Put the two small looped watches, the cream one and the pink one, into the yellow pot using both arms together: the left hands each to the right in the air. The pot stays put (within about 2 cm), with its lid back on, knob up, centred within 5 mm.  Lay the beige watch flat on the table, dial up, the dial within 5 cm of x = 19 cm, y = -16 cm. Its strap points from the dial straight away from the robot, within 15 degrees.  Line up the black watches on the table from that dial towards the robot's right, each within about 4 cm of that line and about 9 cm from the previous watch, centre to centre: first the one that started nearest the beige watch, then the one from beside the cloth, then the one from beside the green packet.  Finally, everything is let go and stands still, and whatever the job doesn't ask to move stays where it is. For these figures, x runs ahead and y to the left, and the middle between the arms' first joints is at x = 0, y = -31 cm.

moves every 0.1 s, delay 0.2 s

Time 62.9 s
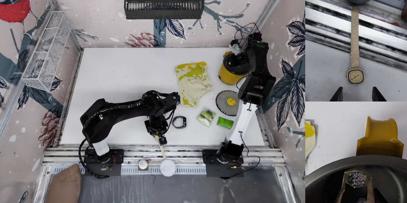C563 R619710425486591539596503526042 L504716312508594468404498471037

R510509499498503496500
R510509499497502496500
R510509498497502496500
R508508498497502497500
R506506498498501498500
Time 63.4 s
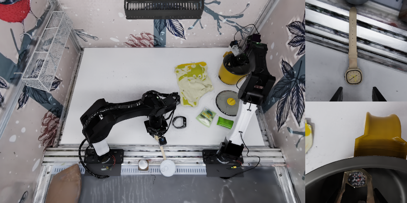C563 R619712425487591538597503525042 L504716311507594467404497471037

R504502499
R503499500
R502498500
hold
hold
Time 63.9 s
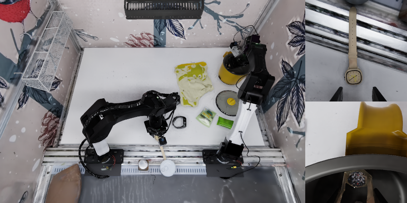C563 R621714425490592537597501524042 L504716311507594467404497471037

hold
hold
hold
hold
hold
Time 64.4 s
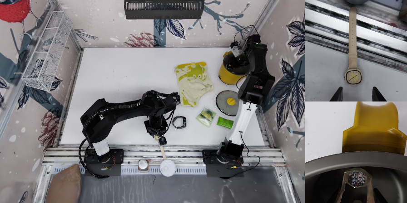C563 R621714424490593536597501524042 L504716311507594467404497471037

R499500500500500500514 L503499499496500498509
R499500500500500500514 L505499498492500497509
R499493500501500501510 L507499497489499496506
R499486499 L508496498487499494500
R498472497503500501500 L507494499491499494500
R498460495505500502500 L506492498494499495500
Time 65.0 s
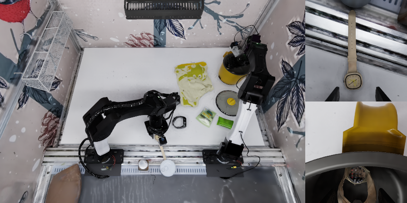C563 R621714424490593537597501524055 L504717311507592461404495471045

R497463494504500502500 L505493498496500497500
R496451492507500502500 L504493499497500498500
R495440490510500502500 L503494500
R494435489511500503500 L503495500
R493445476511503503500 L502496500
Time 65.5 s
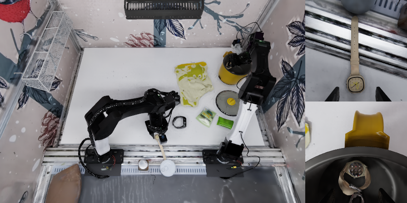C563 R621707424489592538597502524055 L505717310510589456404497471046

R492463463508506503500 L501497500
R492478467506506502500
R495484473507507501500
R497491476508509499500
R496501466506511499500
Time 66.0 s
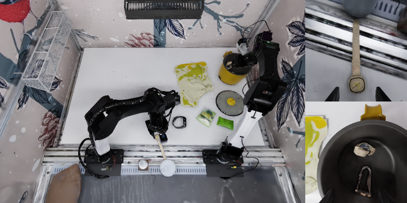C563 R619695412489590543598503520055 L506716310511588454404497471046

R500495474506510498500
R502491477508510497500 L501505499
R504493476508511497500 L501509497
R501500465506512497500 L502513495
R502497475505510497500 L502513494
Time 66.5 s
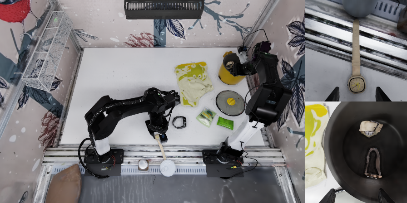C563 R616699399492589544599504510055 L506715310511588454404497471046

R502496476506510497500 L502520491
R503498474506511497500 L504525488
R501505463505512497500 L505530484
R502499473505510497500 L505524488
R502499475505510497500 L506520491
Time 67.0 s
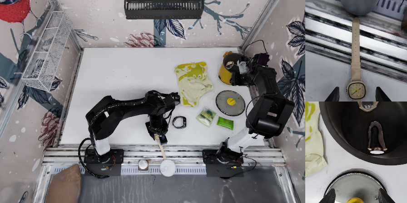C563 R615703385497589545600503499055 L506720308511588454404497471046

R502501473505511497500 L507517493501498498500
R501507462504512498500 L505519491
R502503472503510498500 L504515491
R503505475504511497500 L503513493
R502511474504512497500 L503510494
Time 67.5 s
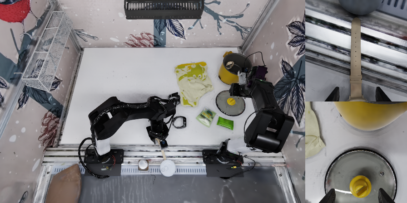C563 R613707371502589545599503489055 L507727305511588454404497471046

R501515471502512498500 L502510493
R503512482503511498500 L501509493
R507510497504510497500 L500507494
R507507502504507497500 L500506495500499501494
R505503502504505497500 L499506495500500501494
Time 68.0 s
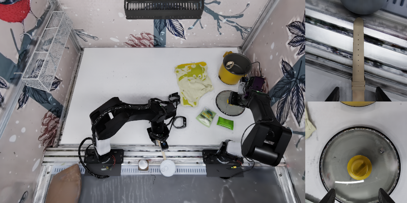C563 R613712362508590544597502478055 L508729305512588455404498471046

R503500502503503498500 L499505495500500501488
R502501500502502498500 L500503498500500501488
R502502499502502498500 L500502500500499500488
R501502499502502498500 L500501500500500500488
L499501500500500500488
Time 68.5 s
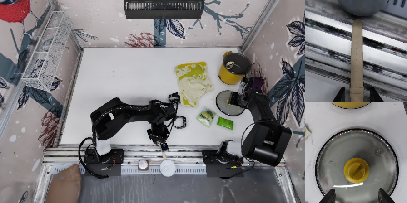C563 R614713362510589545596502474055 L508730303512588455405498470029

R501498500 L498501500500500501488
R501496502 L498501500500500501490
R501496501 L498501500500500501492
L498501500500500501495
L498501500500500501495
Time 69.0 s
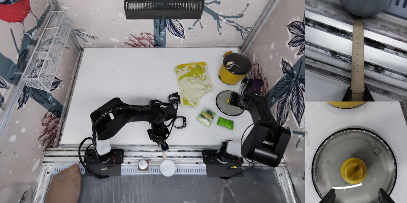C563 R615713362513588546596501472055 L508730303513588455405498470015

L498494500500500501504
L498487500
L498475500
L499466501
L501460501
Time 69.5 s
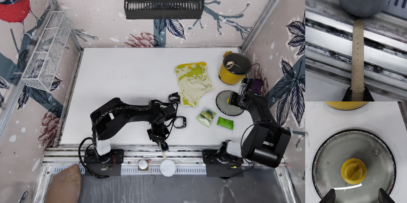C563 R615713362513588547596501471055 L508730303512588454405497470015

L503459502502500497500
L502464502502500497500
L501470501
L501474502
L503475502502500498500
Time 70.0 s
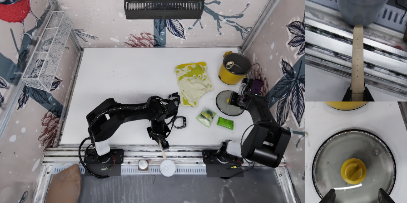C563 R615713362513588547596501471055 L507721303510588453405495470015

L504475503503500497500
L504475503503500496500
L503475503503500496500
L503476503503500496500
L504479503503500496500
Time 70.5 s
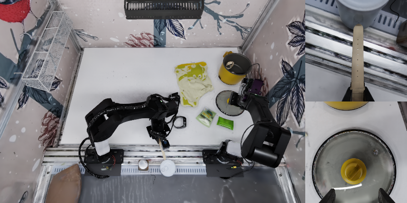C563 R615713362513588547596501471055 L507717303509588453405494470015

L504482503503500496500
L504484503503500496500
L505485503503500496500
L505485504503501496500
L505486503503501496500
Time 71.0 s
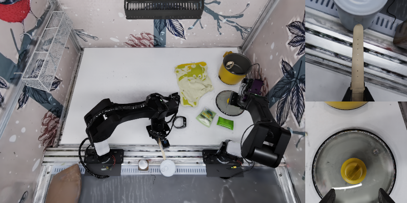C563 R615713362513588546596501471055 L507715303509588453405493470015

L502492502502501498500
L500498500
hold
hold
hold
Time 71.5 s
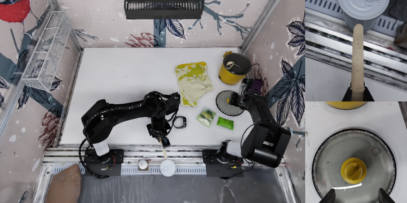C563 R615713362513588546596501471055 L508711304512588455405497470015

hold
R499506505 L499501503500496500500
R498511509 L497501504500493500500
R499521515 L494500509500485500500
R501529520 L491499511500478499500
R504525519 L489499515500472499500
R505517518503501499500 L491499517500470499500
R505505515504501498494 L493500517500470499500
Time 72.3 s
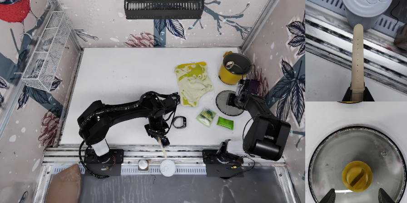C563 R614720364511589544596501473055 L505711305516589457409497459015

R504501512504501498494 L494501518499469499500
R503501508502501499488 L493501518499469499500
R502502506501501499488 L493501519500468499500
R501502504500501500488 L493501520500469499500
R501502504501501500488 L492501520500468499500
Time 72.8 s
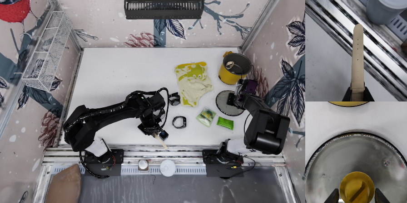C563 R615722367512588546596501473043 L501709310530589466429497430015

R501501504501501500488 L492501521501468499500
R501500504501501499488 L492501521501468499500
R500500503501501500488 L492501522501468498500
R500500502500501500494 L492501523501468498500
R501495501500500500494 L492501523501468499500
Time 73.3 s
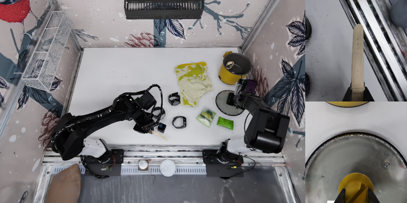C563 R615723368512588546596501472028 L497709314539590479458497409015

R501490500500500500494 L492501523501468499500
R501475500500500500504 L492501523501469499500
R500460500 L491501523501470498500
R501456501 L494501520502475498500
R501453503504500499500 L494501521502475498500
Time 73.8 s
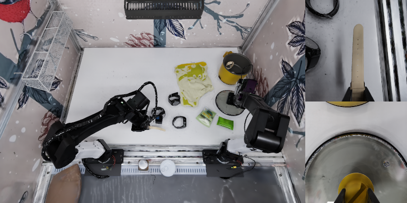C563 R615722367512589544596501472028 L493708320543590493492496400015

R501456502504500499500 L493501522502473498500
R500468500 L491501524502470498500
R501475501503500499500 L490500525503469498500
R501480502504500499500 L490499525503468498500
R501481504504500498500 L489499526503467498500
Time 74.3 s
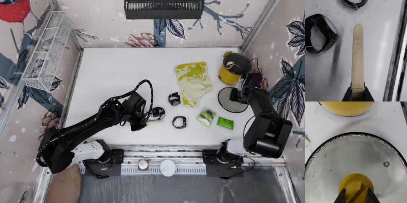C563 R615712367512590543596501472028 L489708324542590506521497402015

R502480506506500498500 L488500526503467498500
R503479507506500498500 L487500527503466498500
R503480507506500498500 L487499527504466498500
R502486506505500499500 L487499527504466498500
R501494503 L487498527504466498500
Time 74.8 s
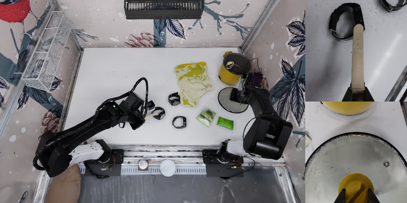C563 R615710367512589543596501472028 L485707329536591520553498415015

R500501500 L487498527504466498500
R500502500 L487497527505466498500
R500502500 L487496527505466498500
R500502500 L487495528505466498500
R500502500 L488494528505466498500
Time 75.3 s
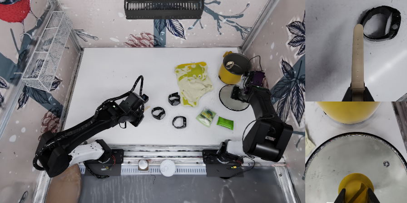C563 R615707368513588546596501472028 L480707335525591532580499440015

R500502500 L489500526505466499500
R499502500 L489508524505467499500
R499502500 L491523519505469499500
R500502500 L494532516506472499500
R500502500 L496532513506477499500
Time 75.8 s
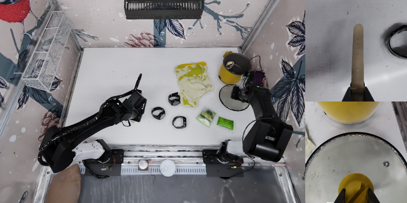C563 R615707368513588546596501472028 L476709341511592539596501472015

L498530511506482498500
L501524512508486497500
R500502500 L501523511508489497500
R500502499 L501518510507491498500
R500502499 L501514509506493498500
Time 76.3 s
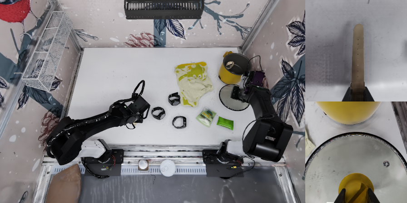C563 R615707368513588546596501472028 L475721341501592540600502492015

R499502499 L501512509506495498500
R499502499 L500513507506496499500
R499502499 L498514506505497500500
L499512506505497500500
L499509507505497500500
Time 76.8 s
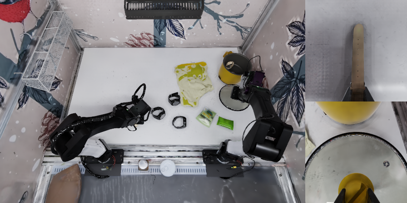C563 R615707368513588546596501472028 L475726341501591541600501497015

L499509507505497500500
L498510506505497500500
L497509506504497501500
L497507506504498501500
L497504506504498501500
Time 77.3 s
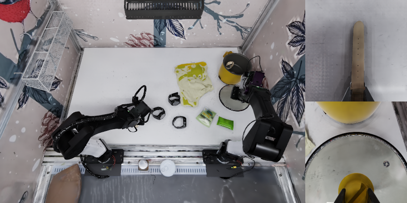C563 R615707368513588546596501472028 L476729341501591542600501497015

L497503506504498500500
L496503506504498501532
L496503506504498501532
L496503505504498501520
L497502503503498501500
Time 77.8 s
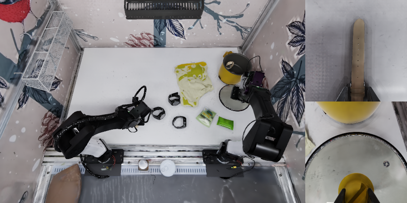C563 R615707368513588546596501472028 L476730342501590543600500497035

L499501502
hold
hold
hold
hold
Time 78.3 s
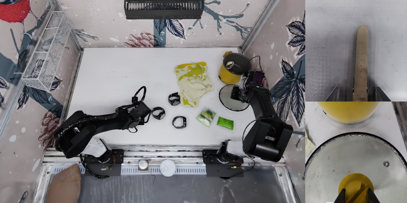C563 R615707368513588546596501472028 L475730343499589546600501499045

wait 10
L500494499
L500488499
L506476499498504499500
L512464500498508499500
L525460502498515498500
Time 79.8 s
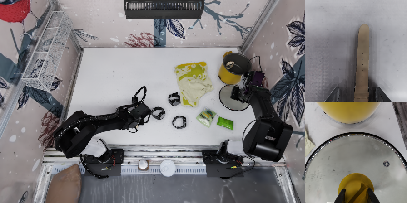C563 R615707368513588546596501472028 L474730342498589545600503499045

L533464501497521498500
L535472497495525499500
L535477495493527501500
L537478495493528502500
L540477496493529501500
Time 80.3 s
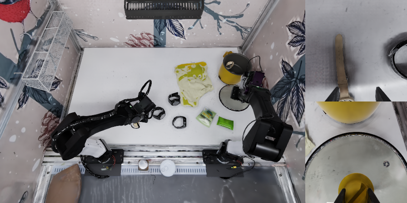C563 R615707368513588546596501472028 L484718342506591541598502481045

L540476495493530501500
L539476495494530501500
L527482495496522501500
L524485495496521501500
L521486496496520501500
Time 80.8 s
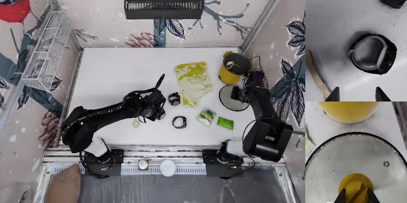C563 R615707368513588546596501472028 L498711341515595529587502451045

L523486498496519501500
L521492500497518500500
L516499500498517500500
L512503500498516500500
L512502501498515499500
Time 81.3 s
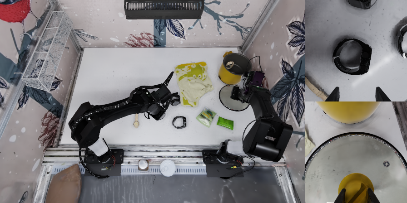C563 R615707368513588546596501472028 L504709340516597520575502434045

L512497503499511497500
L512496505500509496500
L511497505501508496500
L511499506501508496500
L511499507501507496500
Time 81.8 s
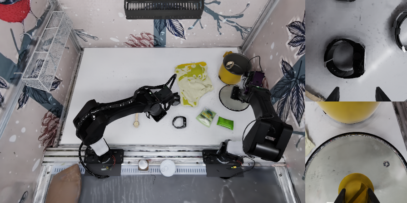C563 R615707368513588546596501472028 L506713339515598515565502424045

L510497507501505496500
L509495507501504496500
L509493507501502495500
L508492507501502495500
L508492508501501495500
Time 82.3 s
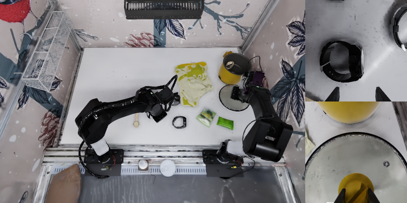C563 R615707368513588546596501472028 L506715338514598513560502420045

L507493507502501496500
L506494506502500497500
L503497502
L501499501
hold
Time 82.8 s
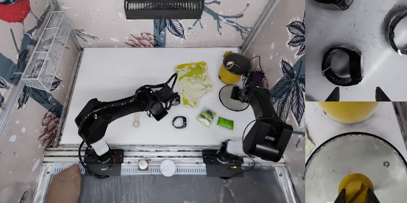C563 R615707368513588546596501472028 L508713340518597514559500420045

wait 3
R501488500 L500504501
R500477500 L500509502
R500462500 L501516503500501500500
R500449502 L501523504
R501444501 L500529502
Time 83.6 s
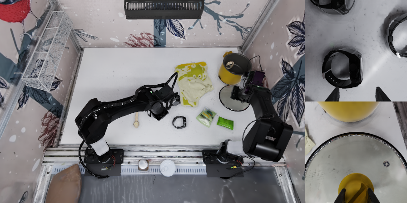C563 R615706367512588545596501472028 L509713341520597515559500420045

R499457497 L499525500
R499463502 L500523500
R500466510 L501522501
R502468514 L501522501
R504478525 L499520499
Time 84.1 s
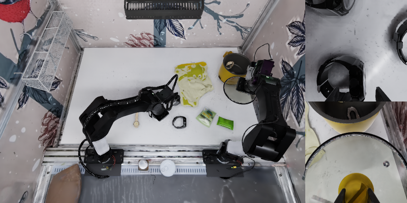C563 R616690371513587547596501472028 L511720343520597515559500419045

R504490529 L498516498
R505496536 L497513498
R504496530 L496511497
R505494531 L495511496498500502494
R506492534 L494510496498500502494
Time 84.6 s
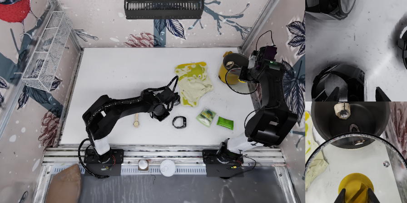C563 R618685383512588545596501472028 L512723344521597515559500419045

R508492543 L494510496498500502488
R506494531 L494510495498500503488
R505496529 L494510495498500503488
R506496531 L495508496498500503488
R507495538 L496505497499500502488
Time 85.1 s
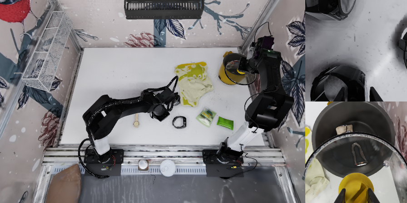C563 R621687397511588545596502473028 L512724344520597515559500419029

R508499541 L498502498500500501488
R507502539 L498501499500500501490
R506499528 L498501499500500501494
R504498519 L498501498500500501494
R502497511 L498501498500500500494
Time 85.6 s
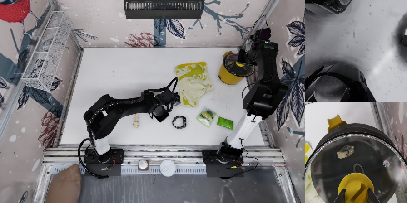C563 R624689413511588547596503473028 L511726343519597514559500419018

R502495507 L499492498499500500504
R501494504 L499485498
R500495499 L499481499
R501494499 L500476500
R501494500 L503472502
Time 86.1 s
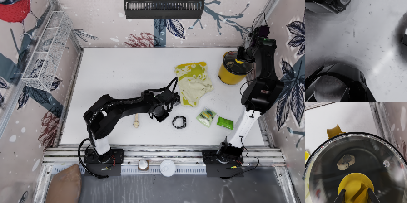C563 R625690417511588546596503473028 L511726343518597513559500419018

R501494500 L506470505503500497500
R501495500 L508469506504500496500
R500497500 L508469506504500495500
L508469506504500495500
L508469505504500495500
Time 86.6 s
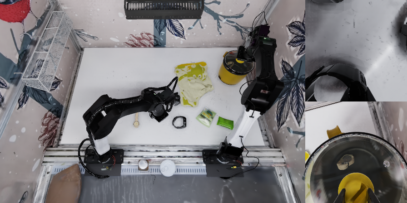C563 R625689417512588546596502472028 L509723341515598511559500419018

L508471506503500495500
L508475505503500495500
L508477505504500495500
L507479505504500495500
L508479506504500495500
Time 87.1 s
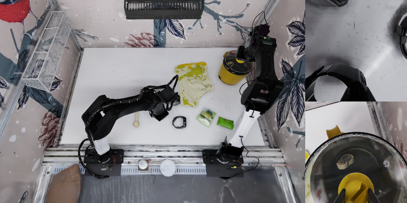C563 R625689417513588546596501472028 L509720341515598510559500419018

L508479506504500495500
L508481505503500495500
L506488504502500497500
L502496501
hold
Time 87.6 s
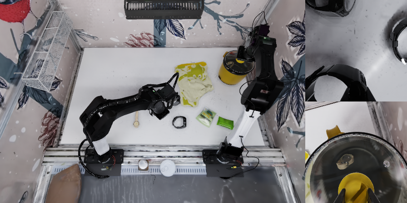C563 R625689417513588546596501472028 L511715343518597513559500419018

L499503499
L500502500
L500502500
L500502500
L500502500
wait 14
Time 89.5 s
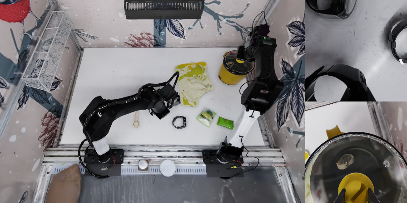C563 R625689417513588546596501472028 L511715343518597513559500419018

R500501501 L498501497500504500500
L495501493500507500500
R500502501 L489502486500515500500
R499502502 L483503479500521499500
R499502502 L479500475500526498500
R499502502 L480495476501528497500
R499502502 L481495477501530496500
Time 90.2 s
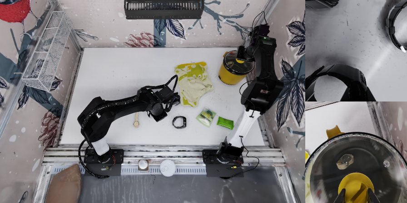C563 R625689417513588546596501472028 L507718338517598509548500412018

R500503501 L481498475501531497500
R500506501 L482505477500530497500
R500510500 L485511479500528497500
R499514498 L490518486500521497500
R499515497 L495523491500515497500
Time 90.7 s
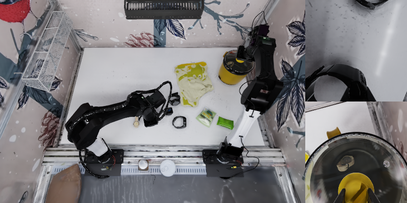C563 R625689418513588547596501472028 L499718330521598502515499401018

R499510497 L500517496501509496500
R499505498 L503513499501506496500
L502508499500503497500
R499500498 L501505498
R499499497 L499504497
